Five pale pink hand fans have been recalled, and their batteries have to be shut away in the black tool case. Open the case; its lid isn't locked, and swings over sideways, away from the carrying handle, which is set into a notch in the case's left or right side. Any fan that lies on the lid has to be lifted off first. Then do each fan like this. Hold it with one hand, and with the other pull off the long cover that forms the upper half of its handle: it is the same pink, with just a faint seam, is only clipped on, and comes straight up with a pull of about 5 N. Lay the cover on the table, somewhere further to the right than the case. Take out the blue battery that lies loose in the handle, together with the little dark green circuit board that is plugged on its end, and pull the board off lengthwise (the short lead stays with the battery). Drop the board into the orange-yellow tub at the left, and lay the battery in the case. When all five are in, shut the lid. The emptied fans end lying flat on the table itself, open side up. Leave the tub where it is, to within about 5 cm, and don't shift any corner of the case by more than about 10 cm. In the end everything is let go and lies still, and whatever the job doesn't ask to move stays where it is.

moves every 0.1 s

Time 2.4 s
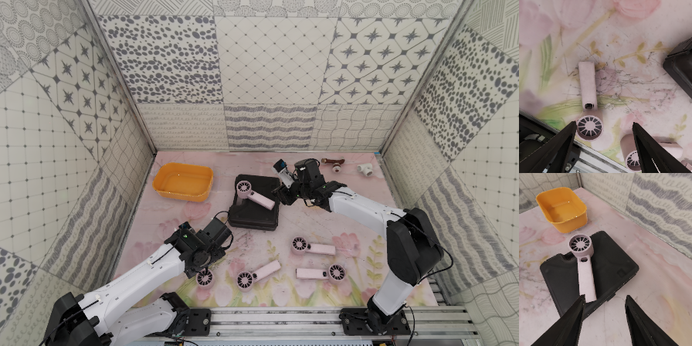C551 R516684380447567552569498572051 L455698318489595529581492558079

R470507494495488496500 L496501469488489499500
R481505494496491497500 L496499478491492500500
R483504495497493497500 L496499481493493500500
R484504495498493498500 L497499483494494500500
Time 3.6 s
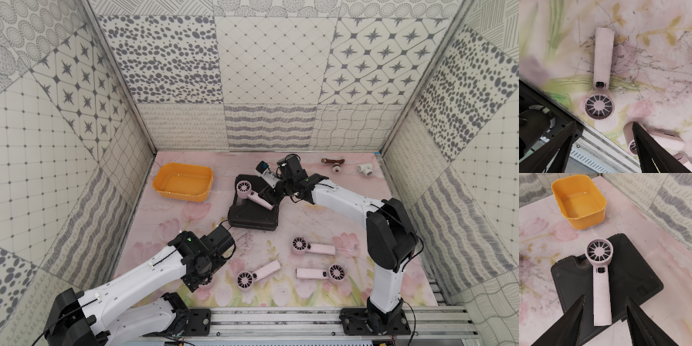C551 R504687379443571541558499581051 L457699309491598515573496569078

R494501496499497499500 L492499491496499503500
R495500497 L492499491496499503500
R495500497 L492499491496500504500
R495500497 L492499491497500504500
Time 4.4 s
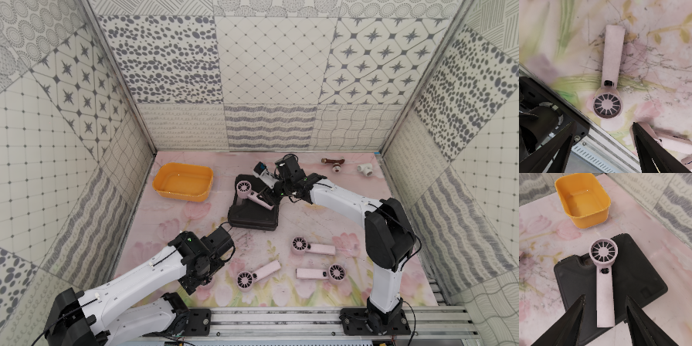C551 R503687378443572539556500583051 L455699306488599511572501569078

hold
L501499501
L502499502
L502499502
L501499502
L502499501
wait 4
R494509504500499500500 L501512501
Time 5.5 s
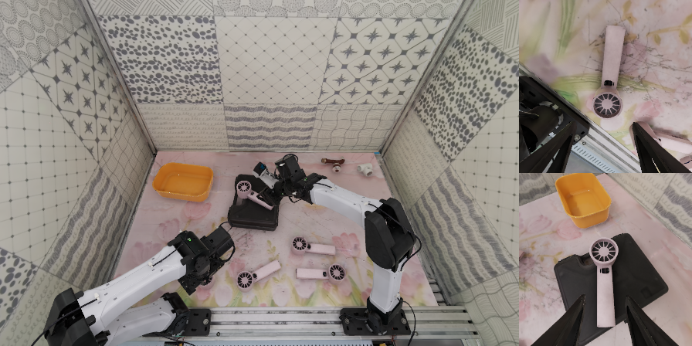C551 R503687378443572539556500583051 L455699306488599512572500569078

R489519508500498501500 L502523501501501500500
R489519508 L502523500
R490521506500497500500 L500526500
R491515505502497501500 L501523503
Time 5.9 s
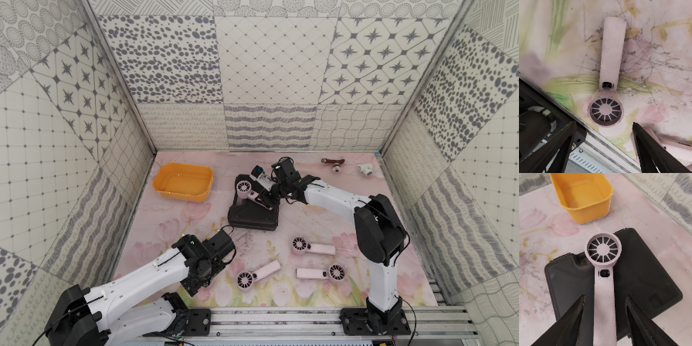C551 R501695380443574536555501584051 L455705306489599512572500569078

R490511506503498502500 L499525502
R490511506503498502500 L499522502
R493508503 L499515502
R494508501 L499513502
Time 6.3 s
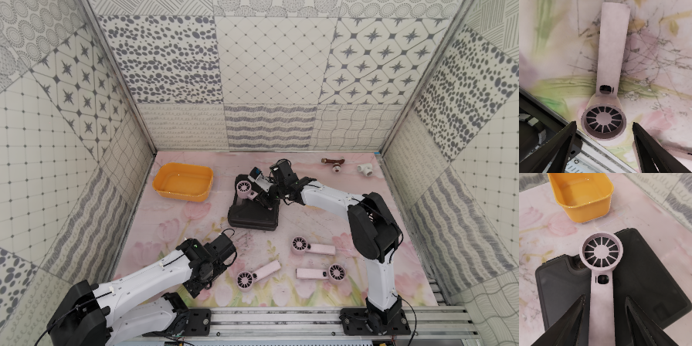C551 R499698382442573537554500584051 L456710307489599513572499569078

R494507500 L497513502
R495509500 L495514500
R495513499 L495514500499502502500
R496514498 L495514500499503502500
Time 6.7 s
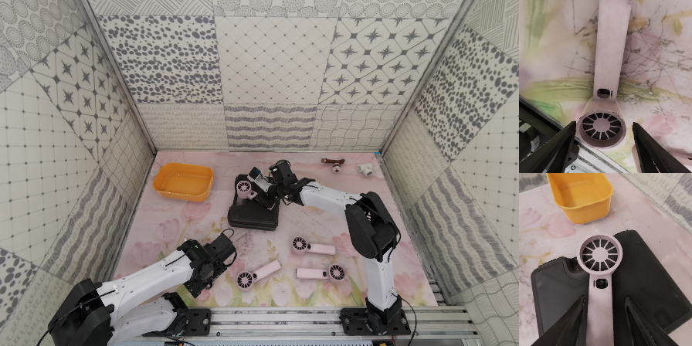C551 R498700383442572538554500584051 L456712308490599513572498570078

R496514497 L495514500499503502500
R497511496 L495511499
R498510496 L496508499
R499509495 L496507499
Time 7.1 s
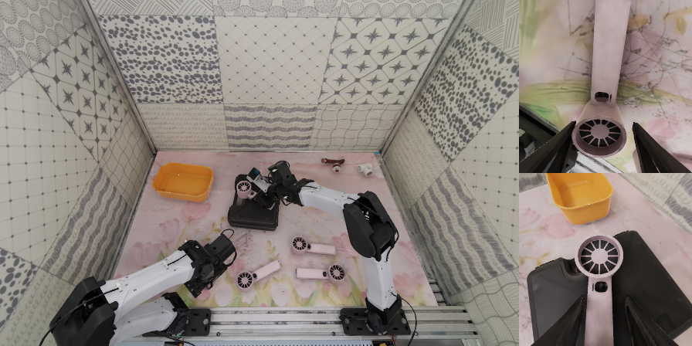C551 R497700384441571538554499584051 L456714308490599513572498569078

R499509495 L495506498
R499510494 L495506497
R499510494 L495506496
R500509495498499499465 L495505497499501502462
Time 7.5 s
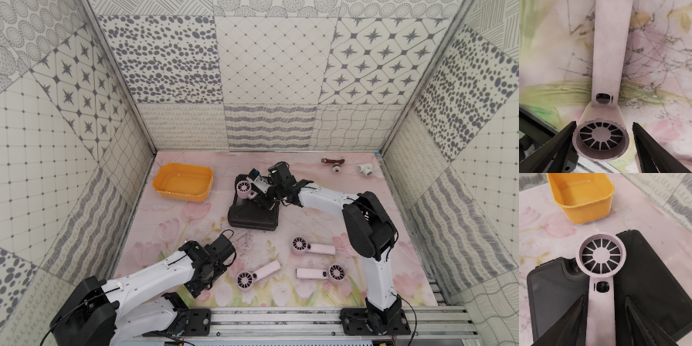C551 R497702383441571537553500585043 L455715308489599512573499568070

R500506497499500499465 L497503499499501501462
R501502499499500500481 L498501500500500500479
R501502500500500500485 L499501500500500500483
R501502499500500499485 L500501500500500500483
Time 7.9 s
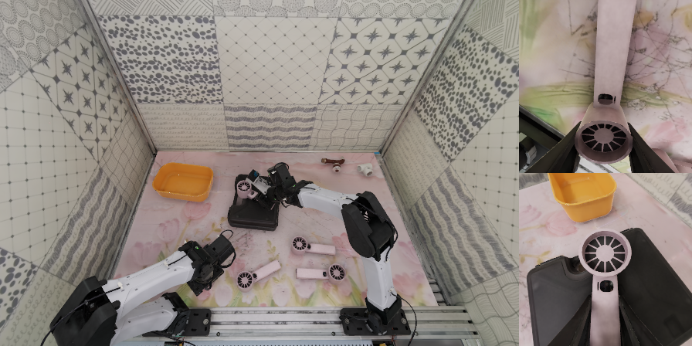C551 R497702383441572537553500585032 L455715308489599512573500568058

R501502499500500500485 L500501500500500500483
R501502499
R501502499
R502502499
R502502499
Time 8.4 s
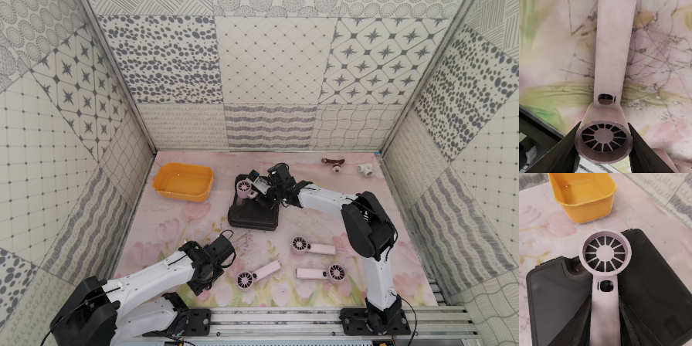C551 R496702383440571537553500585032 L455715308489599512573500568058

R502502499
R502502499
R502502499
R502502499
R502495499 L499490500
R502488499 L499479500
R502479497 L498473502500507500490
R502470495 L498468505501513499490
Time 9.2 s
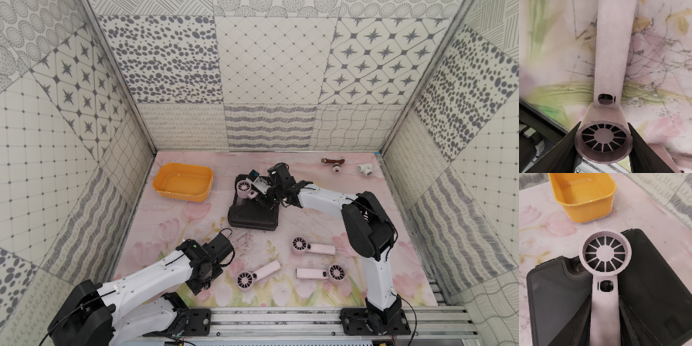C551 R497702383441572537553500585032 L454712308489599512575500566058

R502465487499497499490 L495473506501520500490
R502461480500494500490 L492478505500524501490
R501461474501492501490 L491483507499528501490
R498463471503491503490 L492484510500529500490
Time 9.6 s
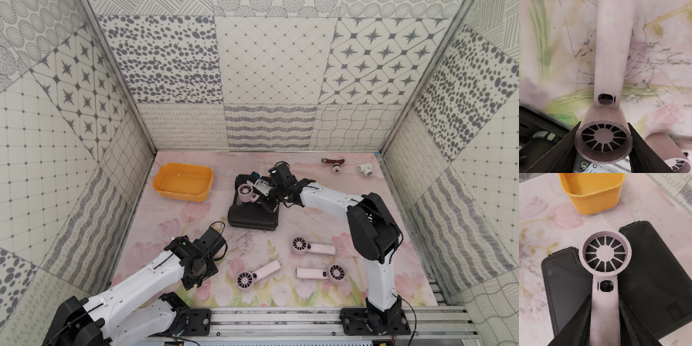C551 R499701377443576531549502587032 L451708309491599513586501551058

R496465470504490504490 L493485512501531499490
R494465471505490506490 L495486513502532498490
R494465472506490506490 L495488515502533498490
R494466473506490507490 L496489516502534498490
